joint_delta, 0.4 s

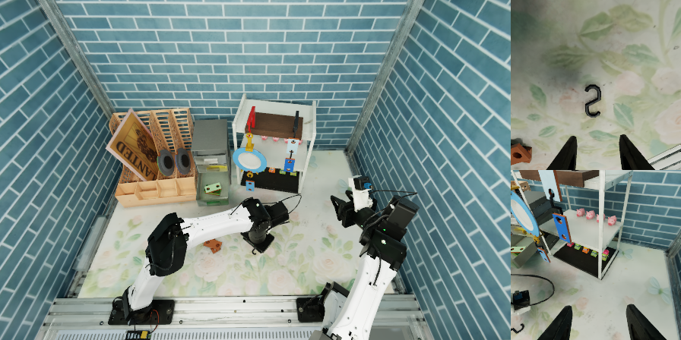R joints -37 45 52 -40 -51 -27, 256 -331 298, 89 31 -35, 33 -94 0, 52. L joints -63 125 106 -69 -2 -22, 200 -77 69, 4 -2 -100, -65 -76 -1, 40. Camera -128 -60 894, 64 -1 -77, -1 -100 1

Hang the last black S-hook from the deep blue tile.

R500500500500500500501 L509497493483516505499
